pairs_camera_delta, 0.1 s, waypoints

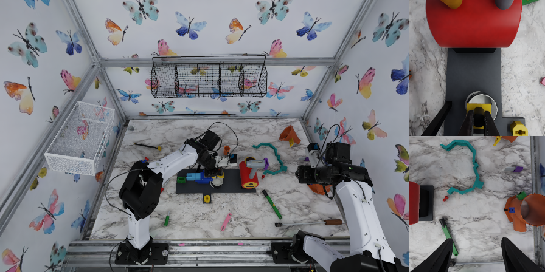R 407 155 763, 0 19 98, 100 0 0, 65. L 74 165 858, 53 53 66, 1 78 -63, 13. Camera 881, 0 -63 -77

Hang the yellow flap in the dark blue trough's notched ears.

R: position x=+0 y=-1 z=+0 rotation rx=+0.3 ry=-0.5 rz=-0.5 grip=-1 | L: position x=-4 y=+1 z=+2 rotation rx=-0.1 ry=-0.7 rz=-0.2 grip=-13
